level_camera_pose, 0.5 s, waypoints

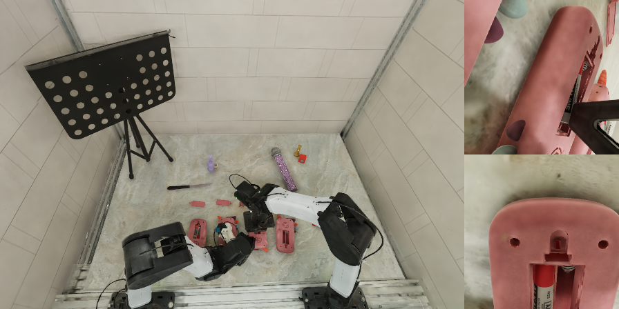R 117 862 344, 0 100 0, 99 0 10, 0. L 99 870 303, 58 56 59, 39 -83 41, 0. Camera 902, 2 78 63, 100 -3 0
R529716336500600500599500510000 L525717326558556559539417541000

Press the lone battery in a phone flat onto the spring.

R532723333506600495599495510000 L524718326557558558541418541000
